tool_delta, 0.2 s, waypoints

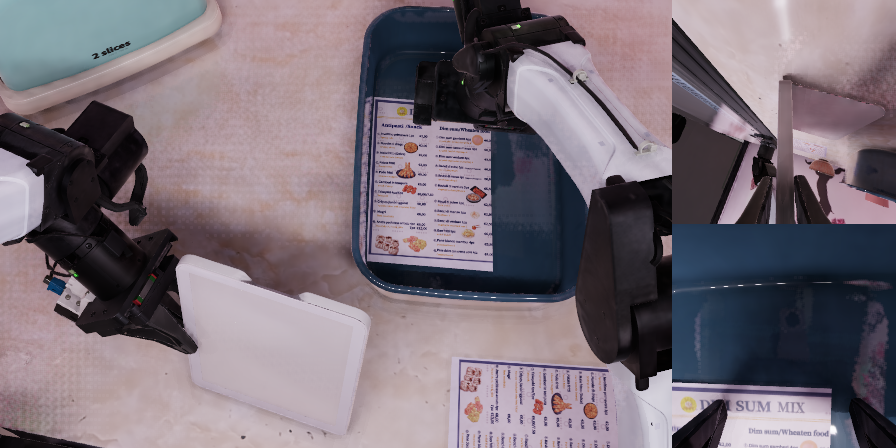R 156 788 466, -2 94 33, 100 5 -7, 85. L -138 714 179, 58 70 -43, 32 29 90, 14. Camera 808, 0 93 38, 100 0 0

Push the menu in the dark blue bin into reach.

R500500500500500500501 L503500500500503500486
